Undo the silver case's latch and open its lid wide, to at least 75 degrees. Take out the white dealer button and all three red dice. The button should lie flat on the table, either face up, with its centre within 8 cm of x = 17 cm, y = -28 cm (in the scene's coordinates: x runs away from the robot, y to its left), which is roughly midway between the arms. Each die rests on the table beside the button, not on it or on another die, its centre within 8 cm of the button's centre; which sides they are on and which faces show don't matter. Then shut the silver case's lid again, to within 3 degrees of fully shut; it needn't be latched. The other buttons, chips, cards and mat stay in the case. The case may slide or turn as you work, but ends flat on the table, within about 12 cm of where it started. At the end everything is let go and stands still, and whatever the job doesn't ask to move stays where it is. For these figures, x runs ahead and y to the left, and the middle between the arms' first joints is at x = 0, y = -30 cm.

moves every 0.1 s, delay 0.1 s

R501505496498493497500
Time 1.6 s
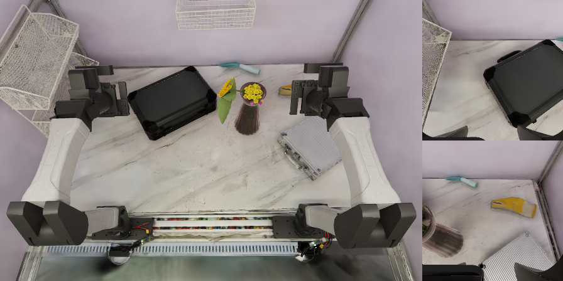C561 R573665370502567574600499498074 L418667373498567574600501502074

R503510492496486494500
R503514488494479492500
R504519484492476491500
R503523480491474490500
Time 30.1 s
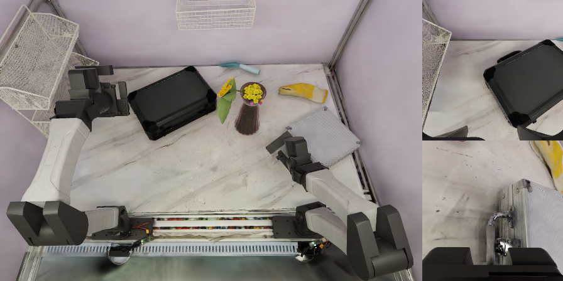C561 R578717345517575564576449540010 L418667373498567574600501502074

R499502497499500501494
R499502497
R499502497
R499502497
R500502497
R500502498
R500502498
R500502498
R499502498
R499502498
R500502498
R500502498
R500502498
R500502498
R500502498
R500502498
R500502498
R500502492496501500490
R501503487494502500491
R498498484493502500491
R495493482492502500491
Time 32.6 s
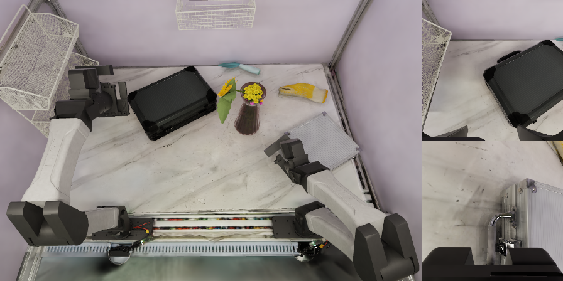C561 R574716338515582556578456545009 L418667373498567574600501502074

R486449504501497504492
R486441513505496505492
R489438519507495507492
R492438522507494507492
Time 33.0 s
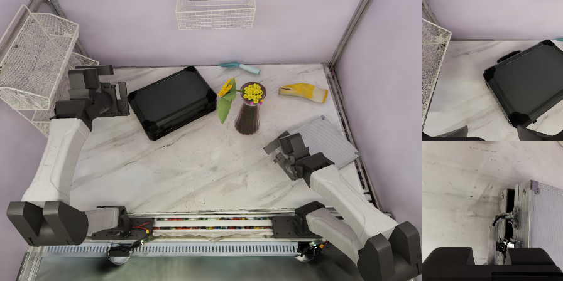C561 R571707333511587548579464549009 L418667373498567574600501502074

R499439526508494508492
R505439529508494507492
R510441532509494506492
R512441534509493505492
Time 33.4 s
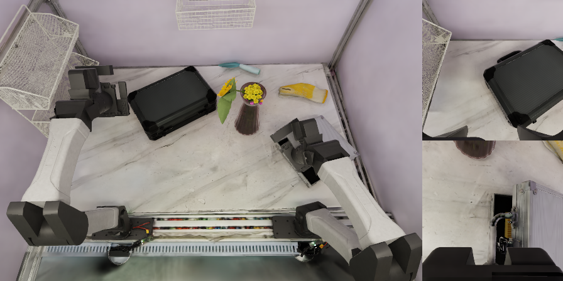C561 R572694334502590544583474549008 L418667373498567574600501502074

R517443536510493504492
R521443538511493503492
R525446540512493502492
R529448541512493501492
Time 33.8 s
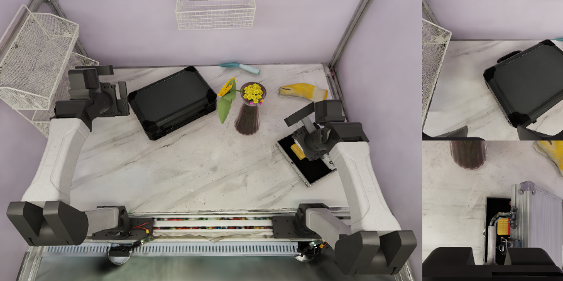C561 R576684338493591540587486548008 L418667373498567574600501502074

R532451542512493500492
R536453542513493498492
R539456542512493497492
R541459542512493497492
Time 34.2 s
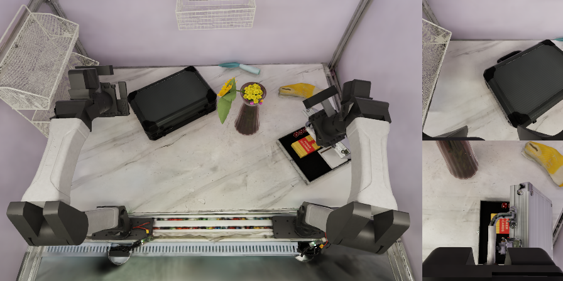C561 R584674344485591538589495546008 L418667373498567574600501502074

R544463543512494496492
R546467543512494495492
R548472543512494493492
R547476542512494492492
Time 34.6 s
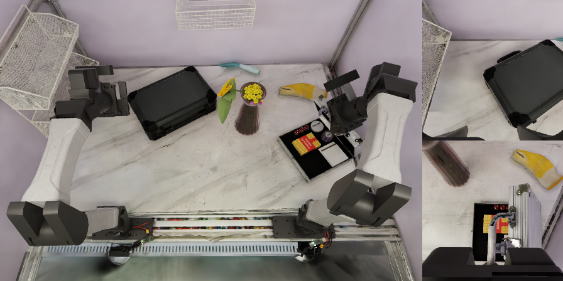C561 R594668350479590537590502544008 L418667373498567574600501502074

R544480539512494491492
R540484535512495490492
R537487532512495489492
R535489530511495488492
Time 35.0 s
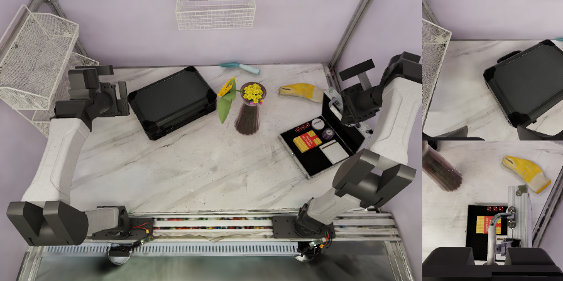C561 R602665356477589539590504544009 L418667373498567574600501502074

R534491529511495488492
R531492528510495488492
R530493528510496489492
R530493528510496489492
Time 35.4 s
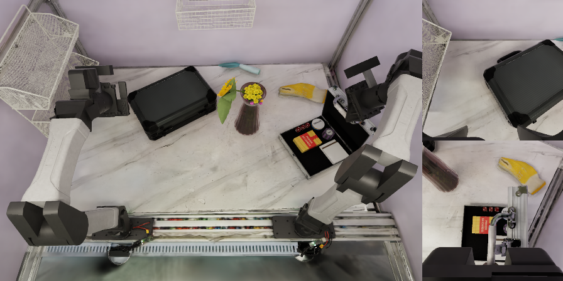C561 R604664357477589539589503545009 L418667373498567574600501502074

R531493529510497489492
R532494528510497489492
R531494528510497489492
R529494526510497489492
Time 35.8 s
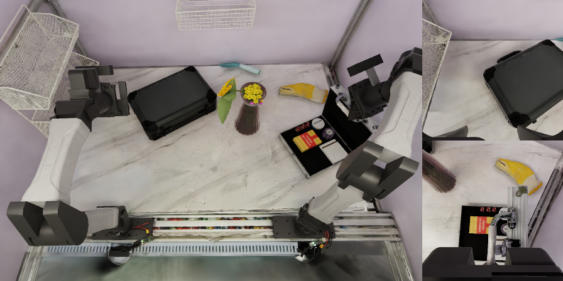C561 R607663359478589540590502544009 L418667373498567574600501502074

R526495525509497489492
R524495524509497489492
R524495524509497489492
R524495524509497489492
R524495524509497489492
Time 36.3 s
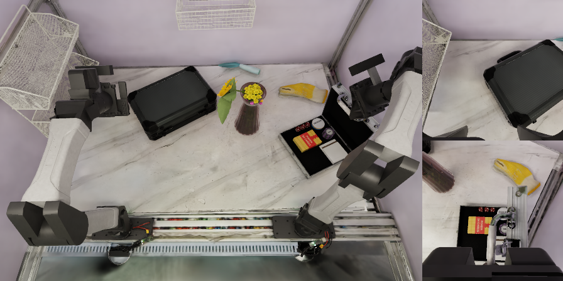C561 R608663359478589541590502544009 L418667373498567574600501502074

R523495523509497490492
R519495520508497491492
R512495516507498494492
R506496511505498496492
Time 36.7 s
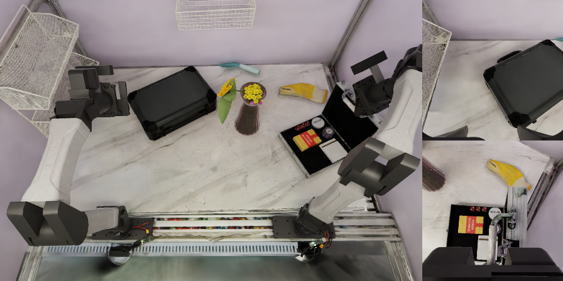C561 R612663362482589543589495546009 L418667373498567574600501502074

R502496507504499498492
R500496504
R499497503
R498497502
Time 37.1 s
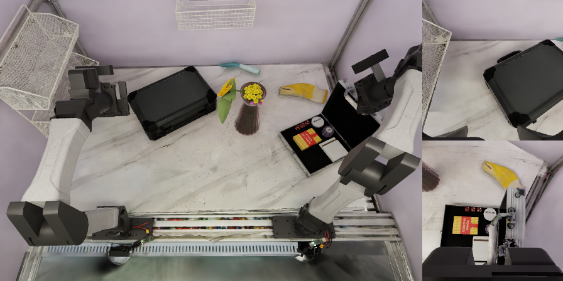C561 R615663364485588546588491546009 L418667373498567574600501502074

R497497501
R497498500
R497498499
R497498499
